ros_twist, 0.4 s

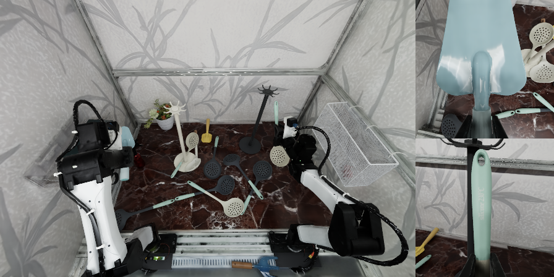R 431 -262 292, 98 21 0, 21 -98 6, 15. L 219 362 362, 61 14 -78, 18 -98 -4, 20. Camera -122 60 869, 64 0 -77, 0 -100 -1

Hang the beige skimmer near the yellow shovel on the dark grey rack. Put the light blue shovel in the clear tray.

right_twist: {linear: {x: 0.000, y: 0.000, z: 0.000}, angular: {x: 0.00, y: 0.00, z: -0.01}}
right_gripper: {position: 0.000}
left_twist: {linear: {x: 0.107, y: 0.224, z: 0.101}, angular: {x: 0.05, y: -0.23, z: 0.17}}
left_gripper: {position: 0.000}
